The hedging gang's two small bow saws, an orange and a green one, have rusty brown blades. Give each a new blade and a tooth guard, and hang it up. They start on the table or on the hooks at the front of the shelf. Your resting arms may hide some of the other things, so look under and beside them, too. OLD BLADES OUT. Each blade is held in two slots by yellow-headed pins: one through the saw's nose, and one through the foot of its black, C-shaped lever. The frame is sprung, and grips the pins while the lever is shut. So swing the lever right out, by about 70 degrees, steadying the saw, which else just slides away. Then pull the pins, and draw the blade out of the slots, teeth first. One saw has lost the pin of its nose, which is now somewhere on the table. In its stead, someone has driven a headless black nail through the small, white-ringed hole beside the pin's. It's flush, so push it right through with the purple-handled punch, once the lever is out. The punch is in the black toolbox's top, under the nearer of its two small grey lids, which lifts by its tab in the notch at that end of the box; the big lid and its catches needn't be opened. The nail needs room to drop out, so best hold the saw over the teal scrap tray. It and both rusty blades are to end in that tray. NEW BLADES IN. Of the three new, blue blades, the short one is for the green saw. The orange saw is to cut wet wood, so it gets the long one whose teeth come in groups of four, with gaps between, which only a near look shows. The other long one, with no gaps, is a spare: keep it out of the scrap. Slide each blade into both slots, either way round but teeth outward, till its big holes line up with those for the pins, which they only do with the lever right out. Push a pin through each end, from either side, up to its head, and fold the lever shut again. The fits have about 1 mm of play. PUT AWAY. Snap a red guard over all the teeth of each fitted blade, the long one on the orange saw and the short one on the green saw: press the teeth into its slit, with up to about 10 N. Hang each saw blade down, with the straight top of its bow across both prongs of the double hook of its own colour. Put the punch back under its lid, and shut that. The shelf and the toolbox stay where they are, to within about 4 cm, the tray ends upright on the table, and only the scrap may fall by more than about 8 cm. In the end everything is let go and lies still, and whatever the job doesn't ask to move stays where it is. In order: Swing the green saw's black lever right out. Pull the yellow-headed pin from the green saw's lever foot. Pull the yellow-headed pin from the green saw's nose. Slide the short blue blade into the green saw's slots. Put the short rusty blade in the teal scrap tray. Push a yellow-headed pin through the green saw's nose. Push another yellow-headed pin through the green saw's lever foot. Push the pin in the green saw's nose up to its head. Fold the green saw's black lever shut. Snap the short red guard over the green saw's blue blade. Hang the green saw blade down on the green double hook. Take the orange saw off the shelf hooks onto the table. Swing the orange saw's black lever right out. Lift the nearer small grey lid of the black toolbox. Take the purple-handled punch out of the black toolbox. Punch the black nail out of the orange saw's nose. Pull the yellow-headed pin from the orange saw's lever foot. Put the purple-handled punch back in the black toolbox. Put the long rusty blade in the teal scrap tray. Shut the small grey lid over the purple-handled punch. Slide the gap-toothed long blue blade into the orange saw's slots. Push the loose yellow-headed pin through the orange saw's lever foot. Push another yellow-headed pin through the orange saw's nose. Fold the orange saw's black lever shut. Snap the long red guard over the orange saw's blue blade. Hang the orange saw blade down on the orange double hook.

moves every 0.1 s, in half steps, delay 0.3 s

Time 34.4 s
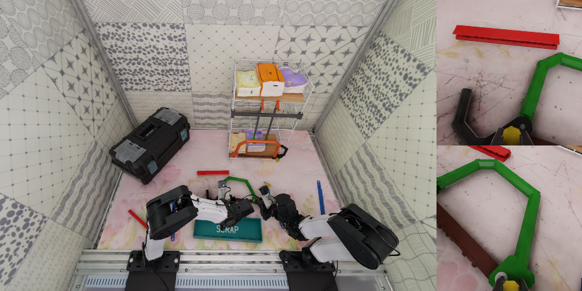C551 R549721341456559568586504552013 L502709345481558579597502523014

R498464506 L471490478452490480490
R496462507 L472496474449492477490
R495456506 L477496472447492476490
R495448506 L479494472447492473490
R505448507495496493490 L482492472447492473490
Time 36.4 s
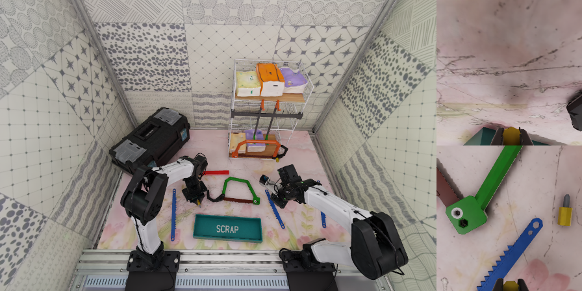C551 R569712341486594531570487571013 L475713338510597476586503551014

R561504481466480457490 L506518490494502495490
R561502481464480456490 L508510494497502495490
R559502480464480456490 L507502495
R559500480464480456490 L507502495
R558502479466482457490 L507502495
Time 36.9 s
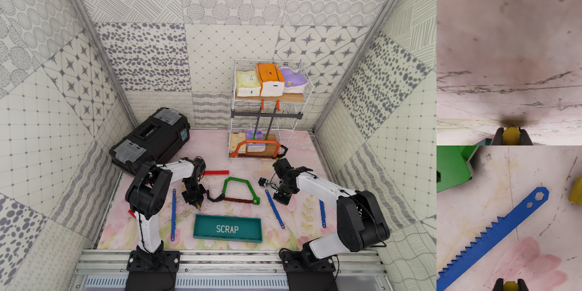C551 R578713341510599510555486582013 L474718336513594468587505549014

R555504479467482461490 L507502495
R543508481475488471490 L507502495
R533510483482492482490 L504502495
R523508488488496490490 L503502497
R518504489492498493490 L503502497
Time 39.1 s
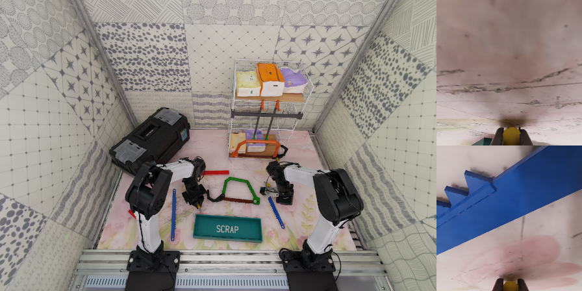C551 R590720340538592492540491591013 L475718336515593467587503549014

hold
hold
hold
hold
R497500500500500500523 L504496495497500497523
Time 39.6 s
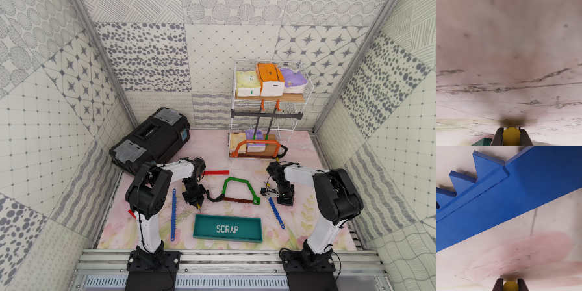C551 R591720338539592490540493591013 L475718336515593467587503549014

R499500502500500500523 L505490491495498496523
R499500502500500500519 L505490491495498496519
L502488491
R499482502 L500470494497500500500
R500464500 L497452497
R492440501503502503500 L504434501502506501508
R481420507507504504500 L512418505508514499508
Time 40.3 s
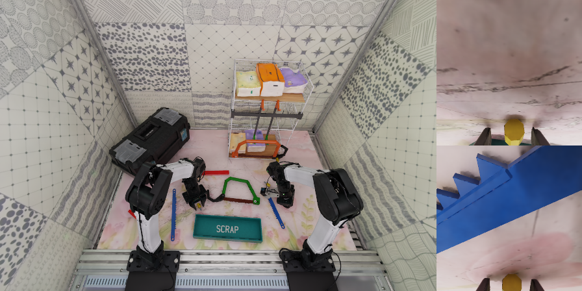C551 R590720338539592490540493591035 L476718336517593467587502549036

R477426512515520507500 L519424506516526493505
R475446508516534512500 L520438501522536490500
R472466499515544513500 L523456498523542488500
R466474497517548514500 L524464502525546487500
R462476504521550515500 L530468508529548485500
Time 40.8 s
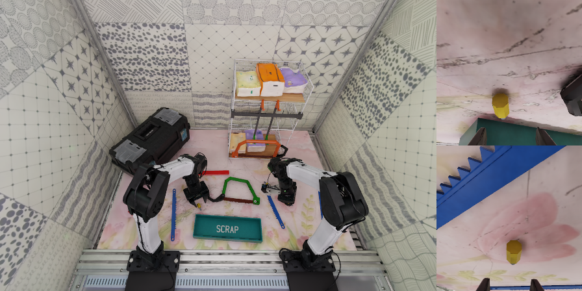C551 R589712338537592489544493589035 L478712337517594469590498544044

R458474509525552517500 L534470513533548483500
R457476510525552517500 L535470514534548482500
R455480509524552518500 L535472514534548482500
R455482509524552518500 L535472514533548481500
R455486506524552518500 L537474516533548481500
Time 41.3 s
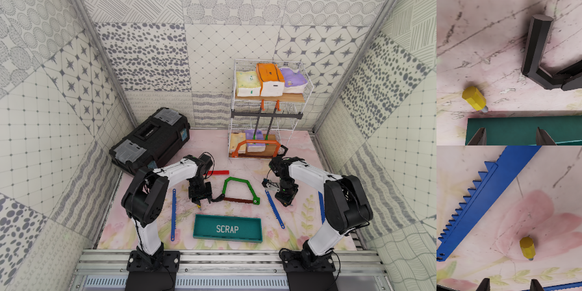C551 R584710334528595486568491573035 L483709338518596477598486517044

R454486508524552518500 L537472516534548479500
R454486511526552519500 L539470515534548479500
R456488515526554519500 L541468514535550477500
R457488516527554518500 L544468517535550477500
R460508519525544517500 L545468515535550477500
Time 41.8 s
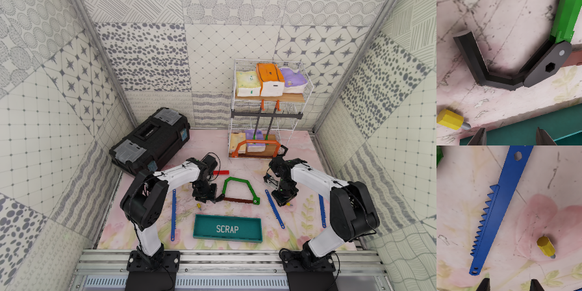C551 R577709332517598488587491548035 L489709340523596485596475486044

R465526520522534514500 L547466516534550476500
R473522522518522510500 L546464514535550475500
R478508529516514509500 L548464515533550473500
R480496533516506509500 L549462513533550473500
R484496528513504506500 L552460513535550472500
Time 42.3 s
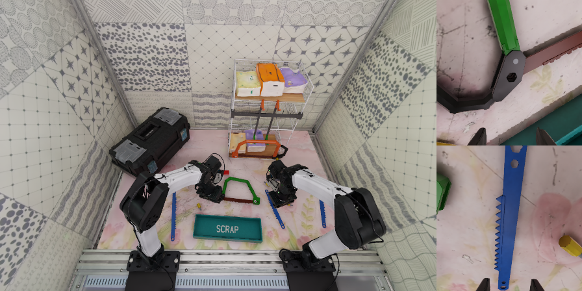C551 R571712329509599492597493522035 L495709343529595493585471455044

R485496524512502505500 L552462513535552472500
R487496521512502505500 L553462512535552472500
R489494519510500503500 L553460512535552472500
R492494512507500504500 L553462512533552473500
R496494507 L553464509533552473500
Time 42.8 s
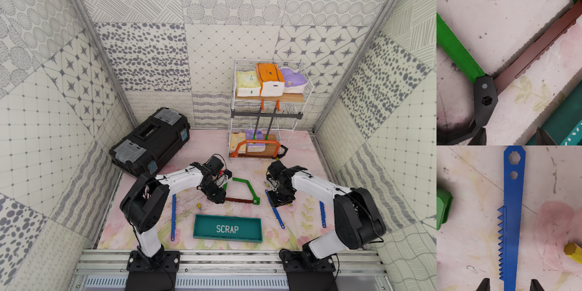C551 R570713331507600495598494518035 L501708344537593497567471432044

R498496506 L555466510533552473500
R499496502 L555468510532552472500
R499496502 L557470510531552474500
R500496500 L557470510531552474500
L559466511532552472500
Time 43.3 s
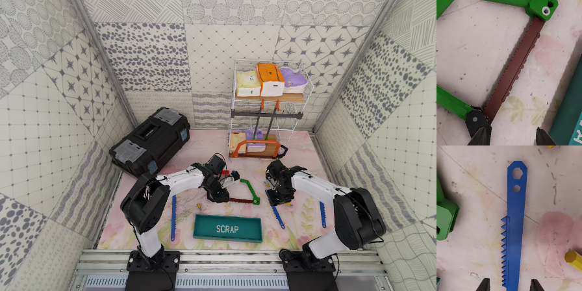C551 R569713333505600498598495517035 L509706347549587500538478410044

L561462515533554471500
L559464517535554469500
L552474513528540474500
L543484508520526480500
L539486507513516485500
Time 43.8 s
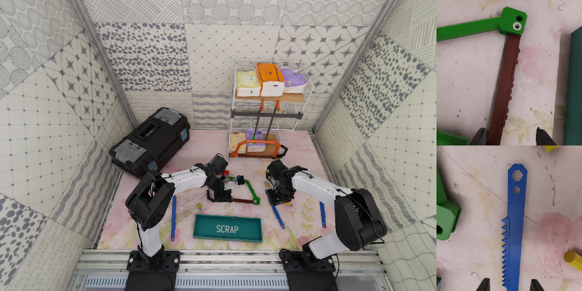C551 R569713333505600499598495517035 L515706347556583496512488401044

L534490503509512487500
L533492502506510490500
L530492502505508488500
L530494502505506488500
L527488502503506490500
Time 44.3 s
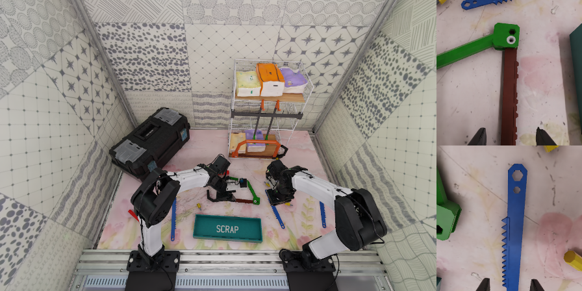C551 R569713333505600499598496517035 L520708349561579495496497400044

L524486500503506490500
L521484497502504491500
L520480499502504491500
L518482497502504491500
L517482496502504491500
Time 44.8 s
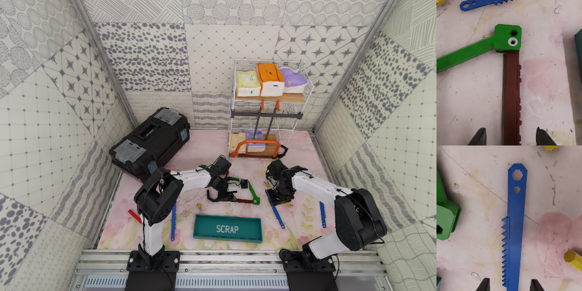C551 R569713333505600499598495517035 L521710349561579495495498400044

L515482497501504493500
L511486499501502496500
L506488502
L505488504
L503488505
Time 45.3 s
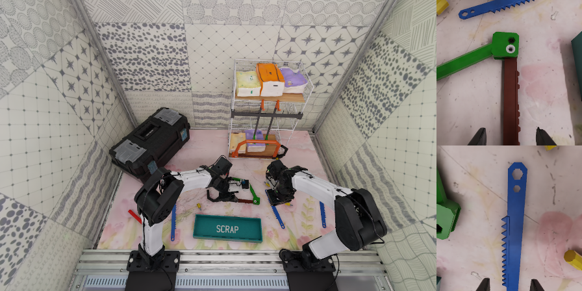C551 R569713333505600499598495517035 L523709349563577495493499400044

L503488505
L503490505
L502492501
L500496500
hold
hold
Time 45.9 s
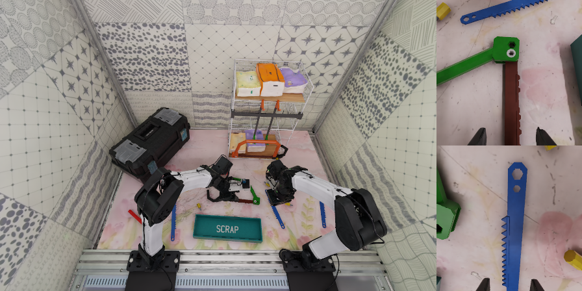C551 R569713333505600499598495517035 L524708349564577495493499400044

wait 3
R502512501 L503510500
R503526500 L507522498501500498500
R503538500 L511534496
R504546498 L511544496
R504544501 L507552492
R503540503 L502558494
R503534503 L500558494493498505500
R504532501 L500556494493498505500
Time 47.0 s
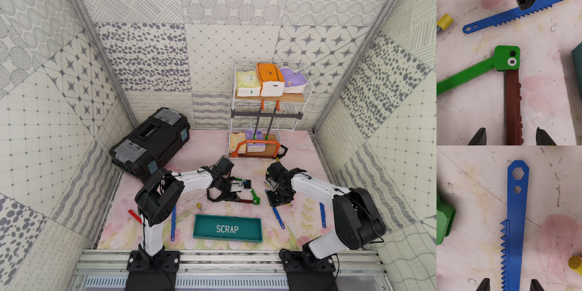C551 R569715333505600499598496517035 L526707349566575496492502400044

R504532501 L500554494496498505500
R504532498 L499554492496498505500
R504532498 L499556492495498506500
R505526497 L498552493495498506500
R505522497 L494546495495498506500
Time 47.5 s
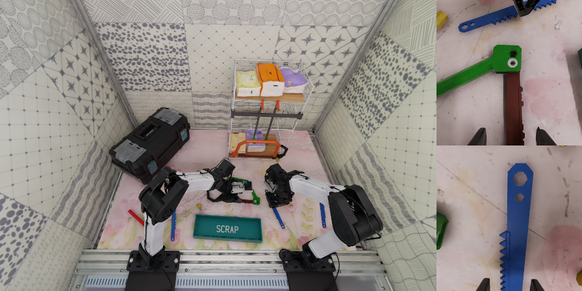C551 R568720333504600500598496517035 L528711349567575496491503400044

R504518495 L493540496495498506500
R504518495 L491538495495498506500
R505518494 L491538495495498506500
R505518494 L491538495495498506500
R505514494 L491534495495498506500
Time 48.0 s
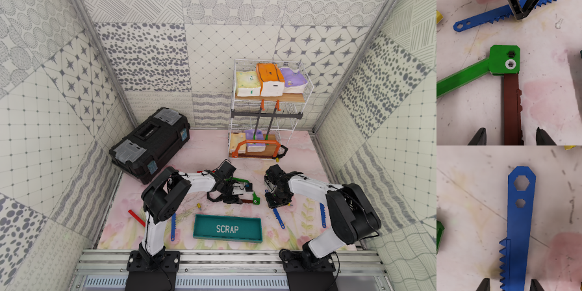C551 R568721334504600501598496517035 L529713348567574496491502400044

R504506498 L493522496
L496508502
hold
hold
hold
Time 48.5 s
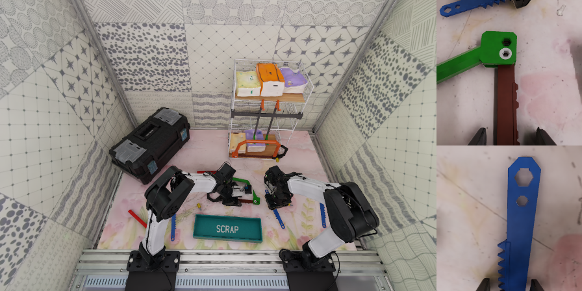C551 R569723333505600499598496518035 L528718347565576494491499400044

hold
R502502501500502500464 L498500499500500500460
R502502501500502500464 L498500499500500500460
R500502500500500500479 L498500499500500500477
R500502500500500500479 L500500500500500500484
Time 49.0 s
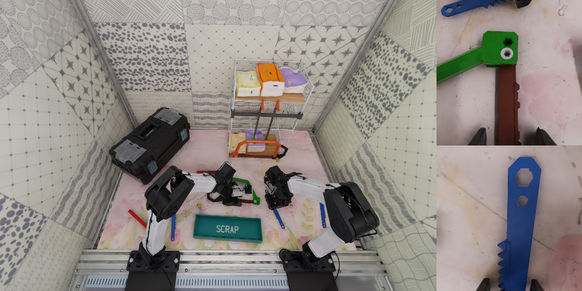C551 R569723333505600499598495518028 L528718348565576494492500400034

R500502500500500500479 L500500500500500500484
L498500499500500500484
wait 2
R501490498 L498500496
R501480498 L498500490
R500464500 L497500485
R500446500 L494500479
R499430502 L493502468
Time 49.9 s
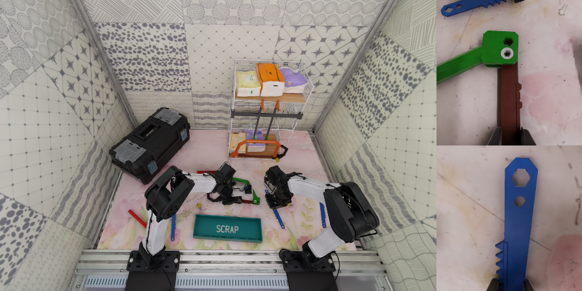C551 R569723333505600499598495518021 L528718348565576495492500400018

R498420506 L492502457
R499420504 L494502452
R501422498 L492502454
R501424496 L493500468
R501424496 L497492485
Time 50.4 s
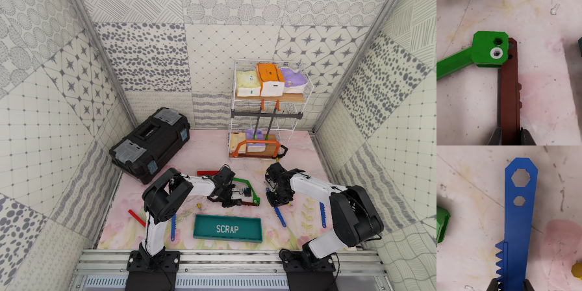C551 R569716333505600499598496518021 L527718344566575496492502400018

R501422496 L499474492
R501422496 L501458493
R502438494 L496430489
R504456493 L498404490
R504470493 L488410471
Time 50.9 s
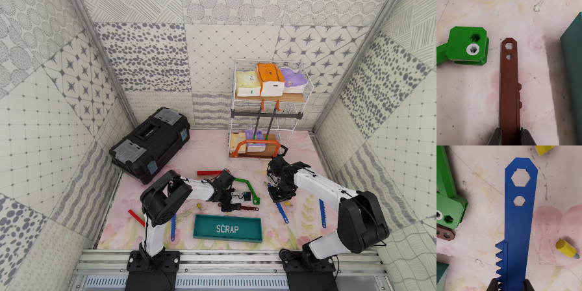C551 R569706334505600499598495518021 L526719340565576495492500400018

R501474496 L479428451504498495490
R500474500 L465458430501496498490
R499474502 L456480422499494502490
R497476503 L459484428500492500490
R499482504 L464478435503492497490
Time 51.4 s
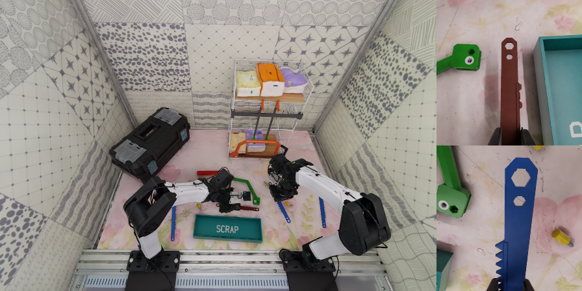C551 R569702333505600497598495518021 L523707333565576495492501400018

R500492500 L473488445505492494490
R501500498 L480498459504492493490
L490502478504492493490
L503506497505494494490
L515506510508496491490
